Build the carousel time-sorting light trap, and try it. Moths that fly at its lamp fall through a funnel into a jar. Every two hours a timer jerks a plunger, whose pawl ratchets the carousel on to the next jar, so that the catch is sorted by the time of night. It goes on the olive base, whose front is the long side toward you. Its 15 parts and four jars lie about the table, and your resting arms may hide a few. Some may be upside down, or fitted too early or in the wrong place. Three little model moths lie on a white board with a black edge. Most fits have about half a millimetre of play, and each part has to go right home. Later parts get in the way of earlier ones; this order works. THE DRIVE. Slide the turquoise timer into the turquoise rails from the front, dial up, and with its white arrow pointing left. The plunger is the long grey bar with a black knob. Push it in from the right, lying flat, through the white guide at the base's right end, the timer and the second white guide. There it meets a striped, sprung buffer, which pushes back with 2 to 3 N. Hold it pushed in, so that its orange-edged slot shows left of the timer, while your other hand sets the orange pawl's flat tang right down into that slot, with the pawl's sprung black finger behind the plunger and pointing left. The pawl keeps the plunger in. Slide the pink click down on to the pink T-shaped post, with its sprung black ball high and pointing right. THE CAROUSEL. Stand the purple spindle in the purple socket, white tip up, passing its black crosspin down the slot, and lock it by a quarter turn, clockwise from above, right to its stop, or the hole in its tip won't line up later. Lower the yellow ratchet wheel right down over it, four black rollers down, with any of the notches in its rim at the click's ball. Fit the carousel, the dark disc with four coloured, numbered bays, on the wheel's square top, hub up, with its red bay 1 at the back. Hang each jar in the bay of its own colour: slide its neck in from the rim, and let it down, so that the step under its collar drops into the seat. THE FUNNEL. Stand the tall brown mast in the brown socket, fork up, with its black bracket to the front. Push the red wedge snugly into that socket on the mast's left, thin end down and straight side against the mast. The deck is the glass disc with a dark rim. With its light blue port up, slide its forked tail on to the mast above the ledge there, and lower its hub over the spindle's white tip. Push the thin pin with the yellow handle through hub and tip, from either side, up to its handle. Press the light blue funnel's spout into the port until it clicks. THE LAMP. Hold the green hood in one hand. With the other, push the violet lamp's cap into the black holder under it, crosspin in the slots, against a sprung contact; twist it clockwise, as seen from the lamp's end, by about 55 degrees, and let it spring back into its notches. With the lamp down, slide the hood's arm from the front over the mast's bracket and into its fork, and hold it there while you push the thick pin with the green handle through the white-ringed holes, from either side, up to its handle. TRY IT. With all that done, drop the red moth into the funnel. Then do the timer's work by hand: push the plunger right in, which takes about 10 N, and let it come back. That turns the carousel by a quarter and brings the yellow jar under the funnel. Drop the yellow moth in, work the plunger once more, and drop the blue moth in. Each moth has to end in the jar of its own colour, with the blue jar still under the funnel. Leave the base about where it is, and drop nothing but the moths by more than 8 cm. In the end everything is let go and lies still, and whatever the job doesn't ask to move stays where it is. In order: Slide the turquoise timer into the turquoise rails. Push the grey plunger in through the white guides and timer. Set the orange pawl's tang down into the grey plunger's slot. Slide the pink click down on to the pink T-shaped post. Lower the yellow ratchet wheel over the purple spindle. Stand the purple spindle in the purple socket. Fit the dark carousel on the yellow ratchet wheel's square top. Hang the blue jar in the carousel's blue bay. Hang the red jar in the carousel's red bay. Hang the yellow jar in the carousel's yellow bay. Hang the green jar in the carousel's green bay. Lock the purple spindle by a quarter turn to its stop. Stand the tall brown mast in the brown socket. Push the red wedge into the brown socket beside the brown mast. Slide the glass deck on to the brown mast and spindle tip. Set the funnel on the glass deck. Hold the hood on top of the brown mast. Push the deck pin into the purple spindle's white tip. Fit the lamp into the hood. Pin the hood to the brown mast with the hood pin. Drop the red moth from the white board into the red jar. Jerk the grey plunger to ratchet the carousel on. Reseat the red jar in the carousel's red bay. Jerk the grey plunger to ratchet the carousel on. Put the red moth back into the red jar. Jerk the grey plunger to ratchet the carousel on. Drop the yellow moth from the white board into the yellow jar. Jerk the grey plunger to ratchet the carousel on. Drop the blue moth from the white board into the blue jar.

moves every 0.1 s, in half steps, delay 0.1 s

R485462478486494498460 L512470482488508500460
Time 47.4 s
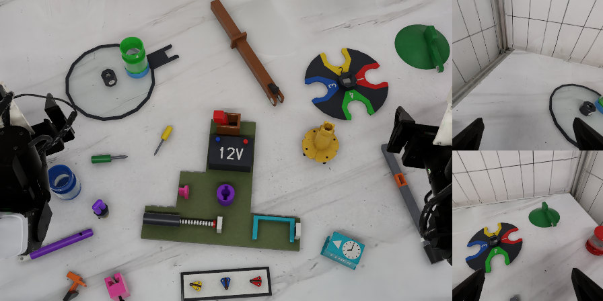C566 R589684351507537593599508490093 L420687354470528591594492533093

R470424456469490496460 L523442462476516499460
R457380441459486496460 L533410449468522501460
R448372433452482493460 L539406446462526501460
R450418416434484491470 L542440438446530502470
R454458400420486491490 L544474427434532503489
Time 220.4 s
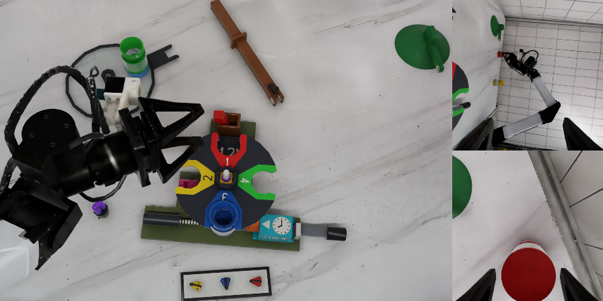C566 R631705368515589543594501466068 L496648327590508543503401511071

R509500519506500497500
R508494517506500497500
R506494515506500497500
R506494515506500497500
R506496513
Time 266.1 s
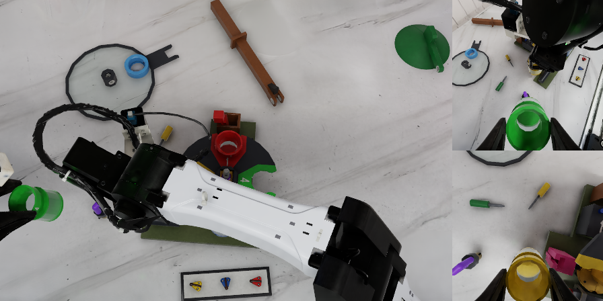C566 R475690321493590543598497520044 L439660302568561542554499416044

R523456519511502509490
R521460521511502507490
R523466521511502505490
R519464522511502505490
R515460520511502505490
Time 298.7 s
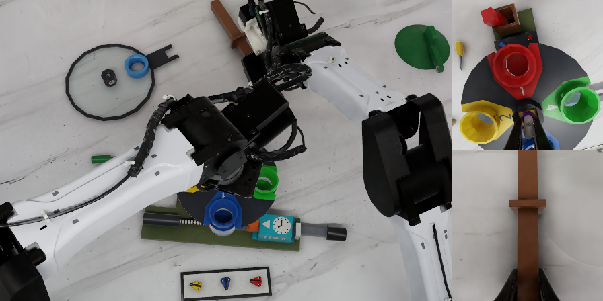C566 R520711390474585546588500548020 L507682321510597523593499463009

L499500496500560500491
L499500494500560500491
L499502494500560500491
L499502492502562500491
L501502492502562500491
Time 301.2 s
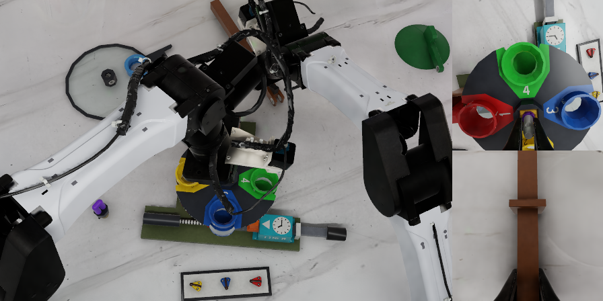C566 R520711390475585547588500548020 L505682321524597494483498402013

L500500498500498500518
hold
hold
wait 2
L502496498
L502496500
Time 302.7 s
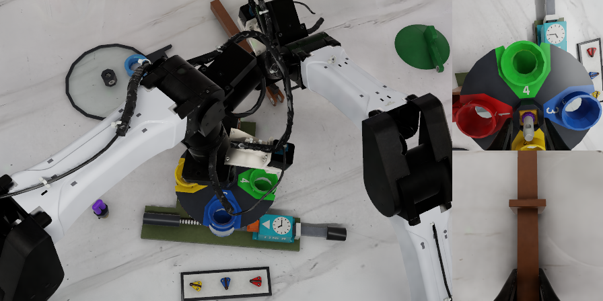C566 R520711390475585547588500548020 L505682321524597494484498401030

hold
hold
R502462498 L496474501
R503424495500498500490 L490448503498502498500
R522422485500488500490 L486420514499502490510
R541426474502478502490 L477412523496502484510
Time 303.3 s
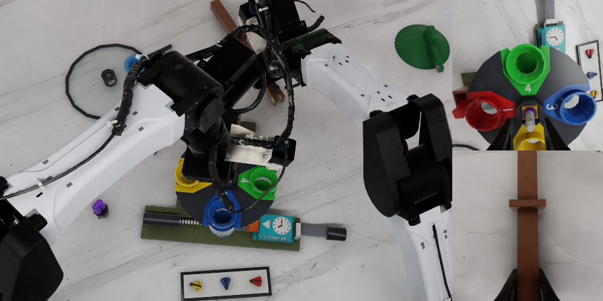C566 R520708390475586545587500549020 L506675322527596496484501401035

R550438467502476502490 L470432518494502487506
R567448460502470502490 L465452525491504479500
R573454461505466503490 L466466531490506469500
R574460453506460503490 L466492543490504459500
R572460453509456505490 L469508553493504450500
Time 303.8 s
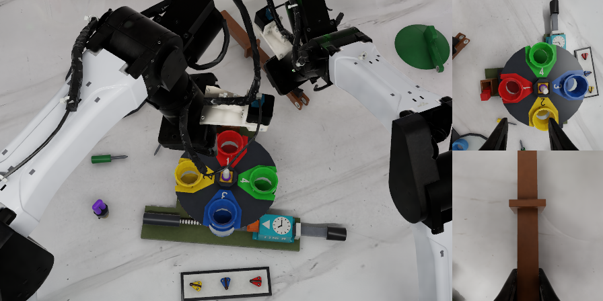C566 R532707381470588537578501562020 L498665330542591494488499401040

R566456454511452507490 L481532549495506450500
R564454455511450509490 L491540550499508448500
R564458451511450509490 L495542553503508447500
R565464442509450507490 L496544557505508447500
R564468436505450507490 L493550562505506449500
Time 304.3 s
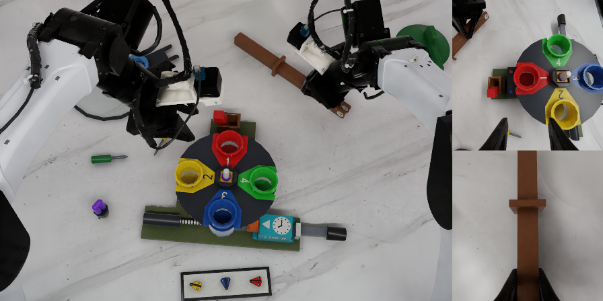C566 R548706374461587530561500579020 L491673339565575492490497401040

R563470433503448508490 L493560562503506449500
R563472429503448508490 L490570560499506452500
R564474422501448506490 L488568558499506452500
R563474418499448506490 L486564557501504449500
R561472419499448508490 L483564553501504449500
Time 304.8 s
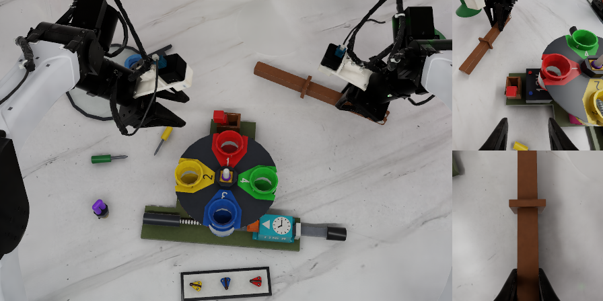C566 R563707365455587519538499593020 L487684350583555492491499400040

R561470419499450510490 L507558537500504458500
R558470423499452510490 L530550524501504467500
R536468440499462510490 L534530511503504477500
R527476446497466510490 L525518505500504484500
R521484447495470511490 L514516502497502490500
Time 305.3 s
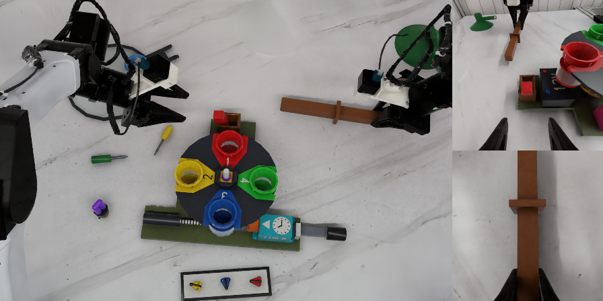C566 R577706357453587510515496599020 L488691356591540493491503400040

R520492445494472513490 L508520499493502493500
R515504451490482514490 L506524497491502495500
R507512461490488514490 L505524495491502495500
R495512466490494512490 L503522495492502497500
R490504469490496512490 L502512498
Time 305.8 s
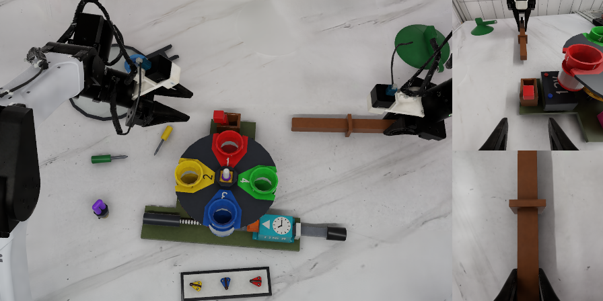C566 R581708354452587505502495600020 L489693356592538492491501400040

R490506471490498512490
R490510471490500512490
R490516471488500512490 L500496502
R490518469488502512490
R490516469488502512490
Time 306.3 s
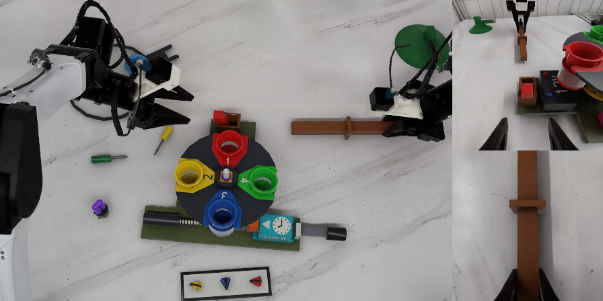C566 R581710354451587505501495600020 L489694356592537491491500400040

R490510469488502512490
R492510469487502510490
R492510469487502510490
R492510469487502510490
R493510467487502508490
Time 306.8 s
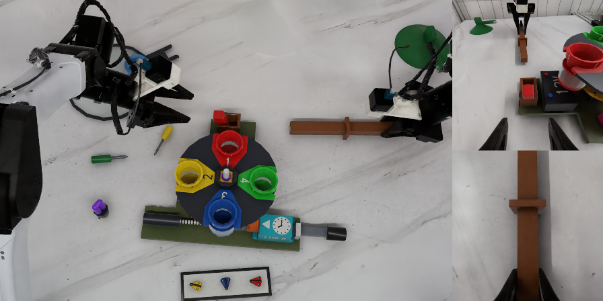C566 R581710354450586506501494600020 L489693356592537491491501400040

R493510467487502508490
R496508470487500506490
R499506476488500504490
R499504480490500501490
R501502482492500499490
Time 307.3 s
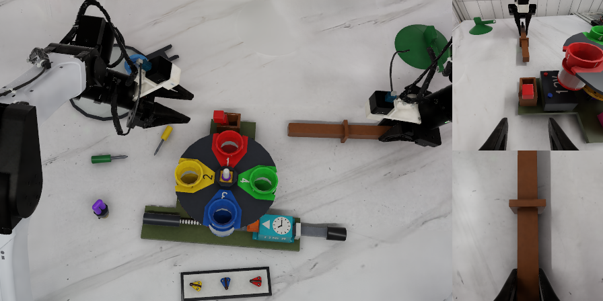C566 R580711352447584504502497600020 L489693356592537491490501400040

R502502486494500499490
R502502488
R502502488
R501502492
R501502494
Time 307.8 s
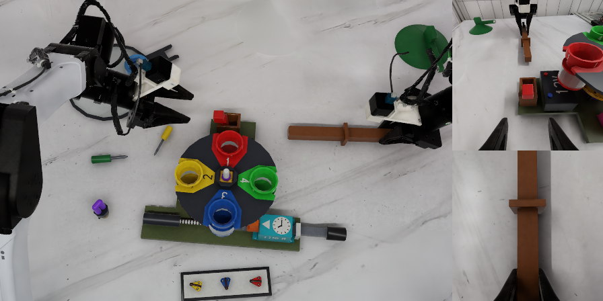C566 R580711351447585502502499600020 L489693356592537491490501400040

R501502496
R501502496
R501502496498500500522
R501502496498500500522
R502502498498500500519
R502494514
R501490520510500501500
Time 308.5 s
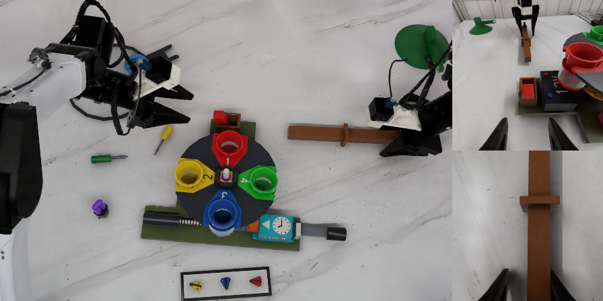C566 R580712348447585498502504600040 L489693356592537491490501400040

R501490520510500501500
R501490520510500501500
R501490520510500501500
R513472518508500501500
R522454515508500501500
R529438506498510500500
R527428492486520500500
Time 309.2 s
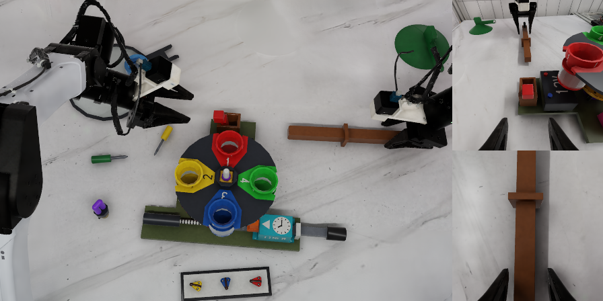C566 R583708352448585503503499600040 L489693356592537491490501400040

R514432484476532499500
R501438482469540498500
R495446478467546497500
R496448482467550497500
R496448486467552495500
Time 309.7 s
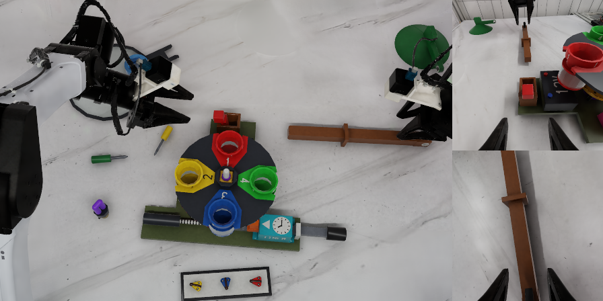C566 R585701351448585501525514596040 L489693356592537491490501400040

R497450490469554494500
R497456492469554494500
R495460491469554494500
R493464493471554496500
R493466493473554496500
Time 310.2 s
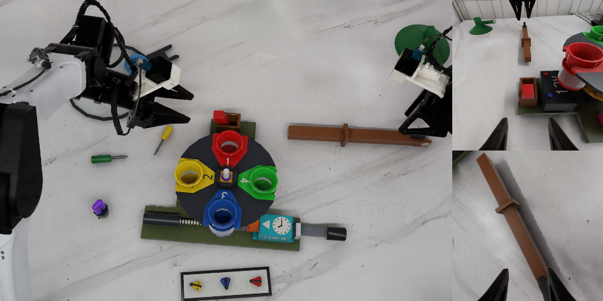C566 R585697351450587501553530579040 L489693356592537491490501400040

R491468493475554495500
R491472493475554495500
R489480493475554495500
R489488491475554495500
R491492493477554495500
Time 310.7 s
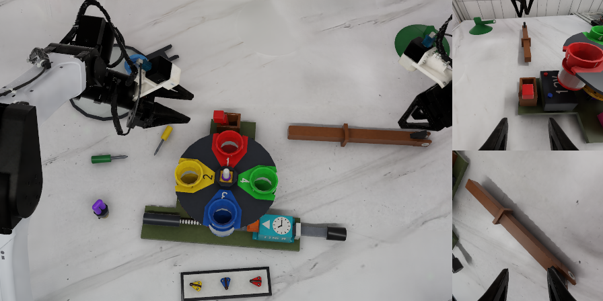C566 R585694351452587503575540552040 L489693356592537491490501400040

R492492497479556495500
R494490501481556495500
R494490503481556495500
R494490503481554495500
R492490503481554495500
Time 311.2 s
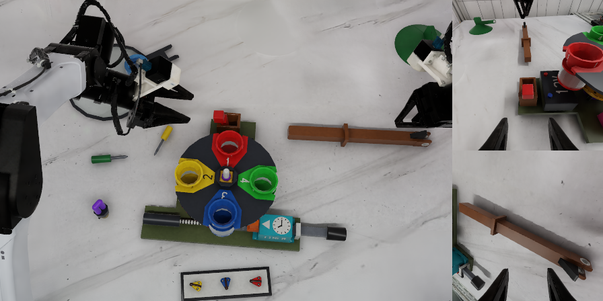C566 R584695351454589504588545518040 L489693356592537491490501400040

R492492501481556495500
R494490501481556493500
R494490501481556493500
R496490503483554492500
R496492503483554492500
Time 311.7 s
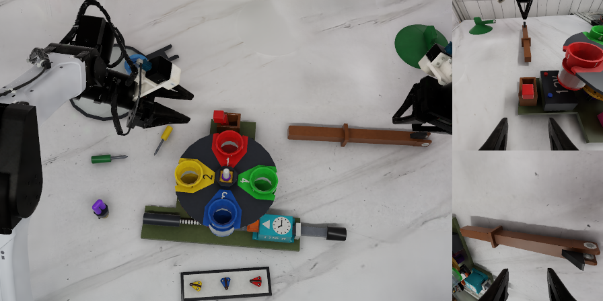C566 R583696352457590505588543482040 L489693356592537491490501400040

R496492501481556493500
R496492503481556493500
R496492501481556495500
R496490501483556492500
R496492501483556492500
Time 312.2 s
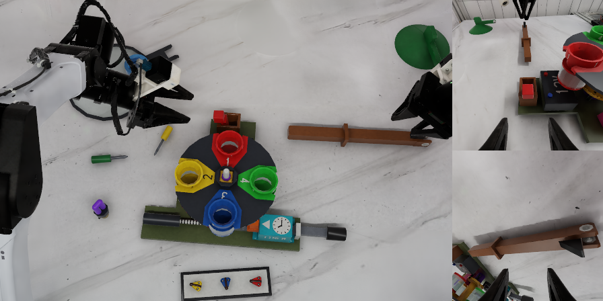C566 R583697353460592504577536448040 L489693356592537491490501400040

R496490501483556492500
R496490503483556492500
R498492500483556492500
R498492500483556492500
R498492502483554492500
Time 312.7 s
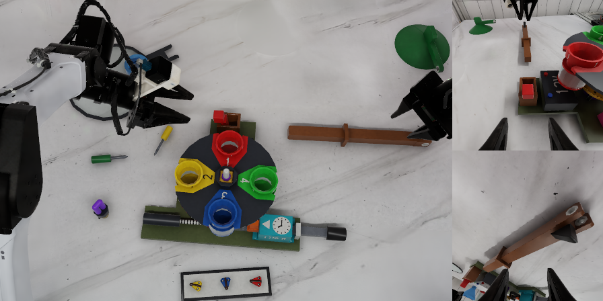C566 R583697353463593504556525421040 L489693356592537491490501400040

R498492502481554493500
R498494502481554493500
R498494502481556493500
R498494502479556491500
R498496502477556491500
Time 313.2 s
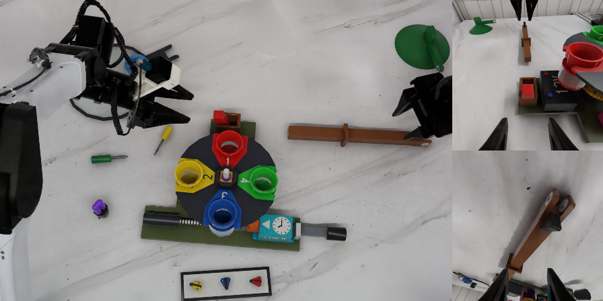C566 R583698353465594503528513405040 L489693356592537491490501400040

R498498502477556491500
R498504498475556493500
R499510494479540493500
R499510494485526494500
R499506496491512493500
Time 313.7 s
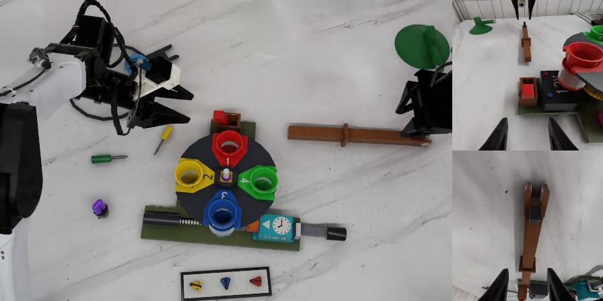C566 R584697354467594502501502400040 L489693356592537491490501400040

R498504498495506495500
R498504498495504495500
R498504498495502495500
R498504498497500494500
R500504498
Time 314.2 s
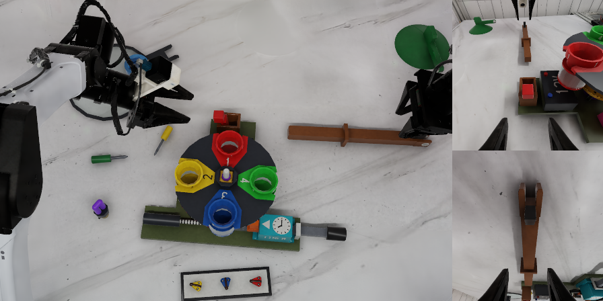C566 R583698354468595501498501400040 L489693356592537491490501400040

R502502498
R502502498
hold
hold
hold
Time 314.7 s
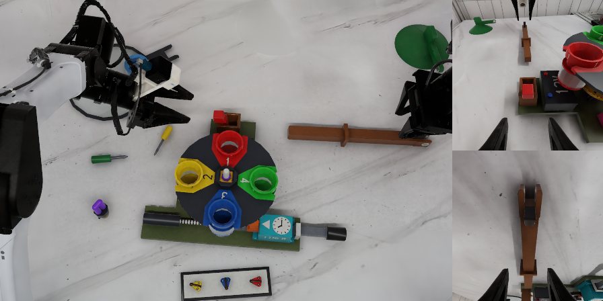C566 R584698354470595501498500400040 L489693356592537491490501400040

R492522497 L520508499
R486538498498502500500 L536514499498500498500
R484544498 L540516496
R484542504 L539522492494500499500
R489538508 L529524494494498501500
R491536507 L524524497494498501500
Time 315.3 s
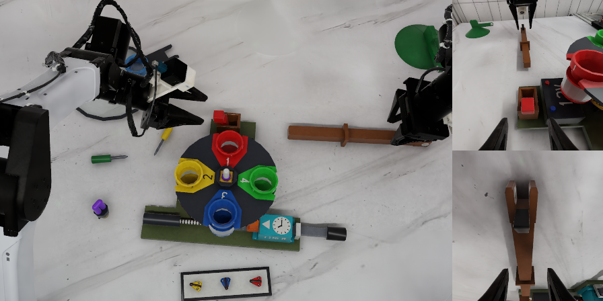C566 R581704353470595499498498400040 L496694355593536490489501401040

R493528507 L514520498494498501500
R493524507 L514520496
R495522507 L513518494
R495526505 L515518494
R494528503 L517520494
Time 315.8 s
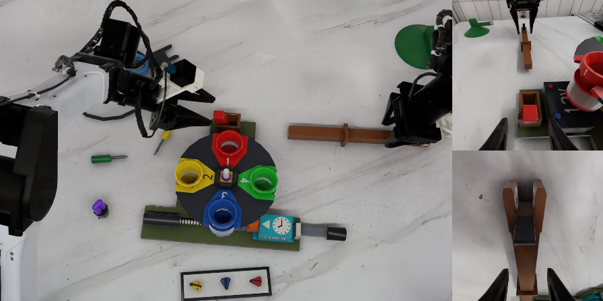C566 R580707354470595500497499400040 L499696356593536490489501401040

R492528503 L515520494
R492522503 L511520494
R494516503 L505518493
R498512502 L501516494
R498510500 L499514494
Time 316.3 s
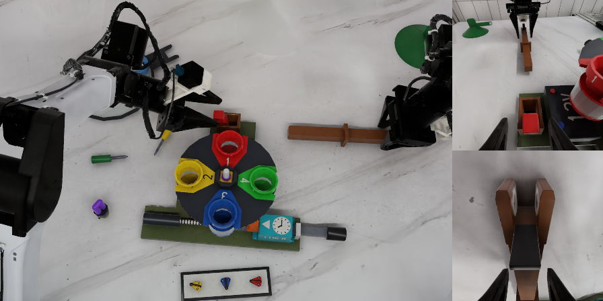C566 R579710354470595500497499400040 L501697356593536490489501401040

R498510500 L499514494
R500508500 L499514492
R500504500 L499512494
L499508496
hold
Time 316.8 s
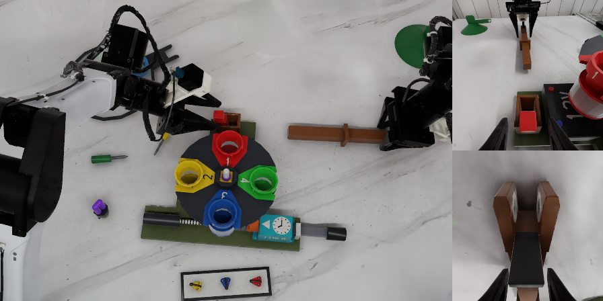C566 R579711354470595500497499400040 L501698355593537490490499401040

hold
hold
R498498500502500502460 L502500500500500500460
R498498500502500502460 L500500500500500500460
R500498500500500500481 L500500500500500500481
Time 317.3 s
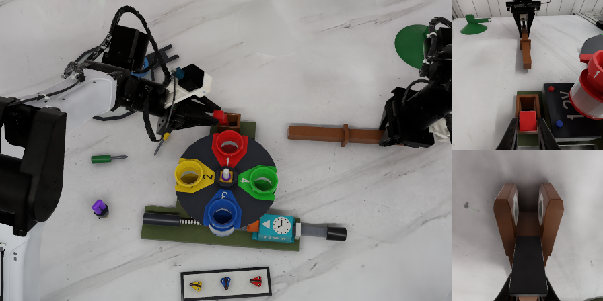C566 R579711354470595500497499400020 L501699355592537490490499401016

R500498500500500500481 L500500500500500500485
R500498500500500500481 L500500500500500500485
L500500500500500500485
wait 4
R498468500 L502490500
R498438498502500500490 L502482500
R496418499 L502478500
R484396504513494492490 L504468501
R475384508520490487490 L504460501
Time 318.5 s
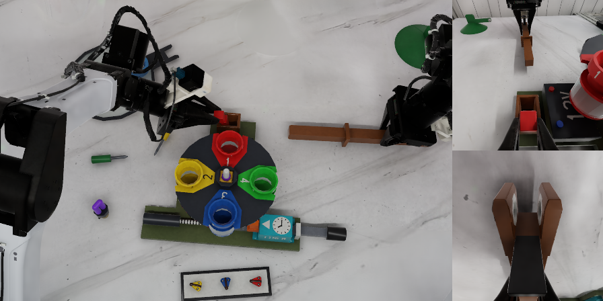C566 R579706353470595499497498400020 L501699355592537490490498401016

R466380505526486482490 L504450501
R458370506531484477490 L503428504
R457364508535482473490 L503406504
R455356508540480468490 L484384504508500499490
R455352510542480468490 L468370502508500501490
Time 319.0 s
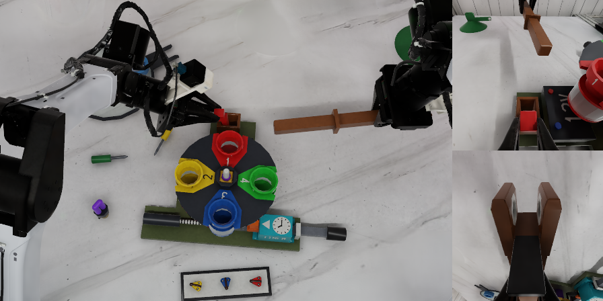C566 R567685354482597512513515402020 L501694355592538489490495401016

R465364509540484470490 L450378503508500503490
R473376510537488473490 L434396503509500505490
R481390509533490473490 L425416500507498505490
R481394509533490473490 L427436496505500507490
R479390509535490475490 L432444493505500507490
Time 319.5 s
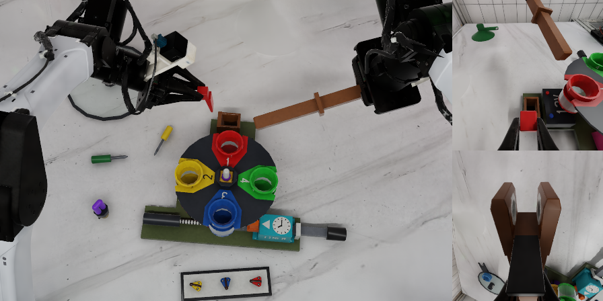C566 R557666354494596528530529409020 L492681358591541491492497400016

R479386507535488477490 L439448495507502507490
R481380507537488477490 L439466495505502507490
R481378507539488476490 L437480495505502507490
R481382507537488475490 L437494495503502508490
R477390507539484472490 L431510498501502508490
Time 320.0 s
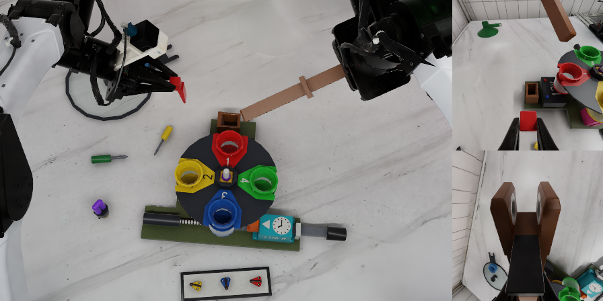C566 R549648355502589545543540419020 L481676359589545493492500400016

R471396510538482468490 L425518500499502508490
R482428513530488471490 L439512498501502506490
R476442517530486468490 L461500493
R471452520531486463490 L482490490
R457458522537480460490 L495484491
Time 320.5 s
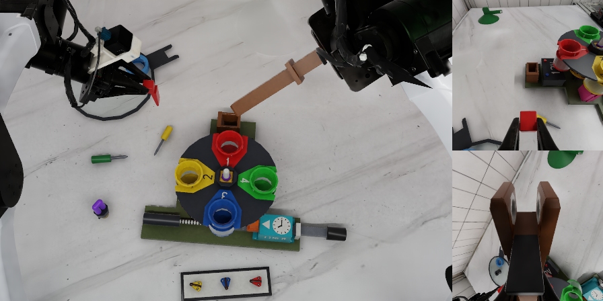C566 R541636354509580559560543433020 L472681360587549493492500400016

R447458524541478460490 L495484493
R450466529545478459490 L495484495
R452464529547480461490 L495484495
R452462529549480463490 L495484497
R451450527552480466490 L496488499
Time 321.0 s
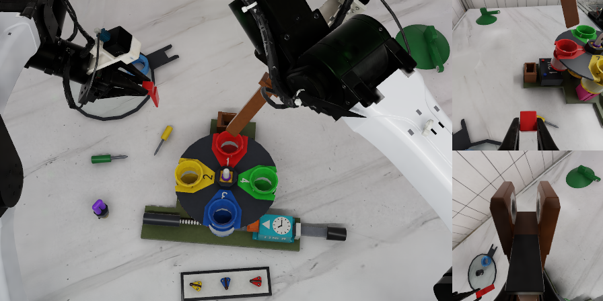C566 R528642354516569571583529453020 L471680359587549492491500400016

R451444525554478468490 L498492498
R451440525554478470490 L496494501
R447440526554478470490 L496496501
R445442524552480470490 L498496502
R443456522550478469490 L500496502
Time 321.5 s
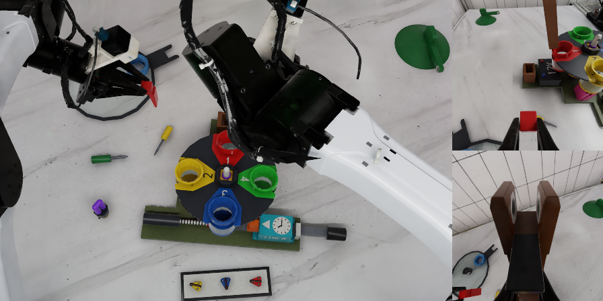C566 R516644356514549586596515476020 L471680359587549492491499400016

R442468518546478469490 L502496502
R454482517541482476490 L502496502
R464476517539488488490 L502496502
R478462517534496499490 L502496502
R488468516527502506490 L502496500
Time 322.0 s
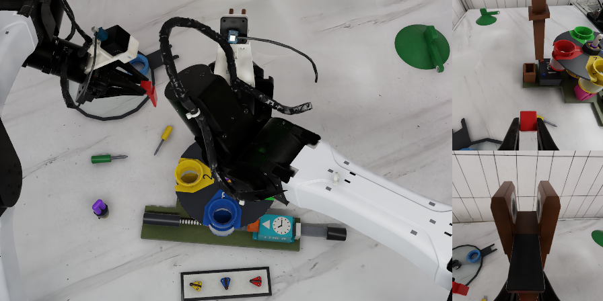C566 R508652356508535593600495493020 L471680359587549492491499400016

R494474513524504511490 L502496500
R497490508518504512490 L502496502
R497490508516504510490 L502496502
R495484509514504512490 L502496500
R495482509514506512490 L500496500
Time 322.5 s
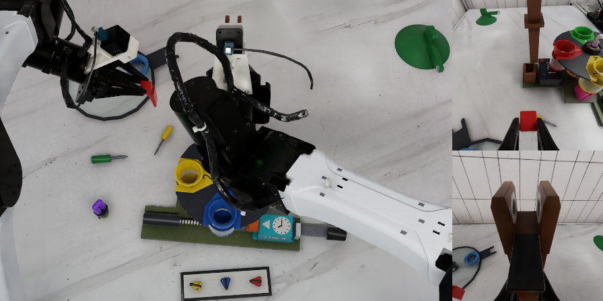C566 R507654357507531595600495494020 L471680359587549492491499400016

R497490508514506510490
R497496506512506510490
R497498506511504509490
R497496506512504510490
R495490507512504510490
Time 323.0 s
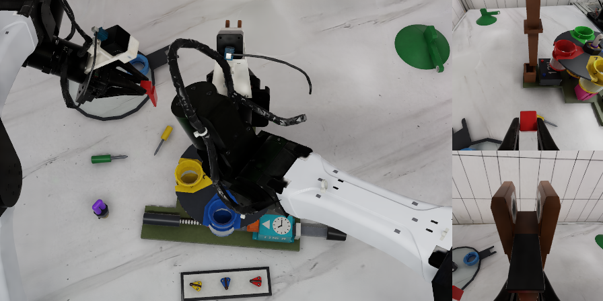C566 R507657357508530595600496493020 L471680359587549492491500400016

R495486507512504510490
R495486507509504509490
R495486507509504509490
R495486507509504507490
R495486507509504507490
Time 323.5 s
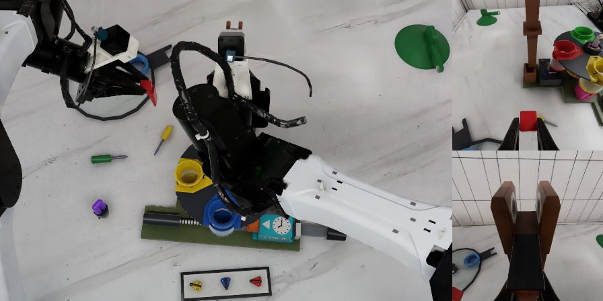C566 R507657357508528596600497493020 L471679359587549492491500400016

R497486505507504507490
R499488504505502505490
R500486502505502505490
R500488502
R500492502
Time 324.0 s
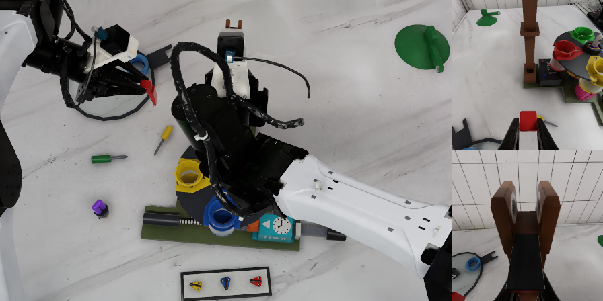C566 R507656358508526596600500492020 L471679359587549492491500400016

R500494500
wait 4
R500498500
R500500500
hold
R500502500
hold
R500504500
R500504500
R500506500
R500506500502498500490
R500506500
R500510500
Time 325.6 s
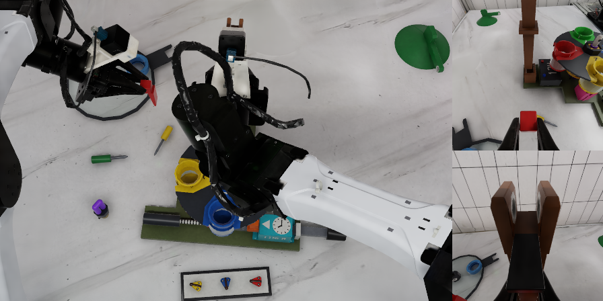C566 R507655358508525597600501491020 L471679359587549492491500400016

R500512500
R500510500
R500510500
R500510500
R500510500
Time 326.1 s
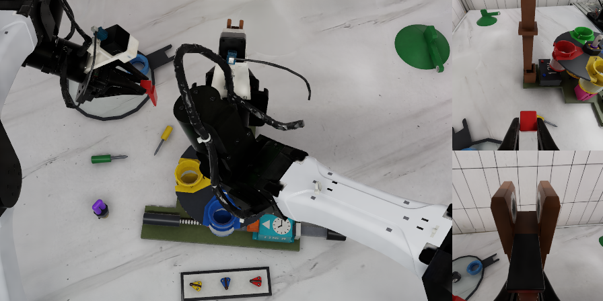C566 R507656358508524597600501491020 L471679359587549492491500400016

R500510500
R498508500
R500508500
R498510500
R498510500
